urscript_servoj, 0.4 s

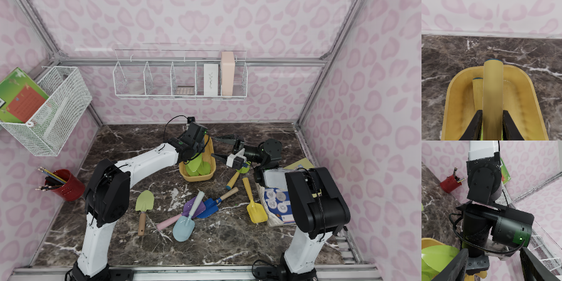R joints 9 105 50 76 -70 -41, 371 -82 260, 16 98 11, 50 -17 85, 61. L joints -37 126 102 -22 -26 -27, 508 11 125, 75 -3 -66, 0 -100 4, 21. Camera -45 -59 803, 64 -1 -77, -1 -100 0
servoj([0.1605, 1.8400, 0.8661, 1.3222, -1.2247, -0.7115]) # right
rq_move(90) # right
servoj([-0.6532, 2.2055, 1.7747, -0.3785, -0.4621, -0.4784]) # left
rq_move(199) # left

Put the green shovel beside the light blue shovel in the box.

rq_move(86) # right
servoj([-0.6551, 2.2156, 1.7872, -0.4044, -0.4952, -0.4659]) # left
rq_move(255) # left
